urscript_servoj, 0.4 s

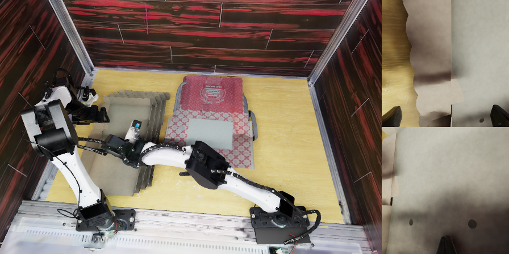R joints 69 156 132 -25 32 73, 309 276 24, 69 33 -64, -7 -85 -52, 0. L joints 20 118 88 -53 16 23, 400 404 53, 19 -23 -96, -9 -97 22, 89. Camera -173 2 889, 54 0 -84, -2 -100 -1
servoj([1.2039, 2.7261, 2.3123, -0.4388, 0.5575, 1.2828]) # right
rq_move(255) # right
servoj([0.3488, 2.0585, 1.5282, -0.9313, 0.2812, 0.4053]) # left
rq_move(0) # left

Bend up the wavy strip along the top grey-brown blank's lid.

servoj([1.2012, 2.7396, 2.3366, -0.4690, 0.5488, 1.2835]) # right
servoj([0.3373, 2.0985, 1.4838, -0.8690, 0.2994, 0.3829]) # left
